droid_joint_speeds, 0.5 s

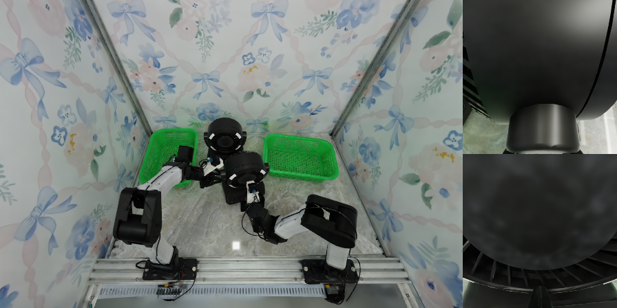R joints 64 109 36 57 51 12, 299 2 113, 96 20 -19, 20 -98 1, 0. L joints -8 93 59 -27 55 56, 335 121 158, 17 -85 -50, -98 -19 0, 35. Camera -114 76 882, 63 0 -78, 0 -100 0

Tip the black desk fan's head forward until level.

[0.06, -0.08, -0.07, -0.05, 0.05, 0.03, 1.00, -0.01, 0.02, 0.03, -0.06, -0.01, 0.04, 0.20]
